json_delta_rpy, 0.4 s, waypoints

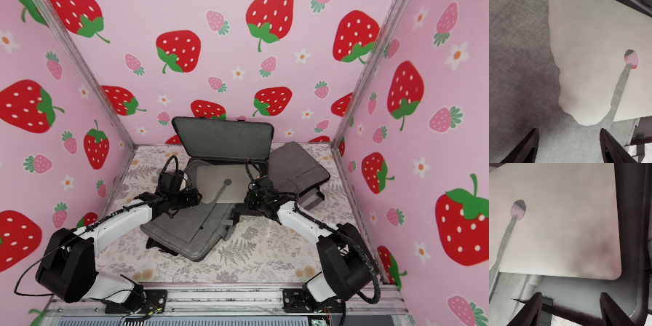R 337 -106 94, 51 34 -79, -1 -92 -40, 59. L 352 140 104, 52 -30 -80, 2 -93 36, 60. Camera -92 -88 879, 63 1 -78, 0 -100 -2

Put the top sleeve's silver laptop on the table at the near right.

{"right": {"position": {"x": 42.5, "y": -29.0, "z": 1.1}, "rotation": {"roll": -0.4, "pitch": -0.3, "yaw": 1.7}, "grip": 0.65}, "left": {"position": {"x": 24.1, "y": 9.0, "z": -10.5}, "rotation": {"roll": -0.1, "pitch": 0.7, "yaw": -0.8}}}
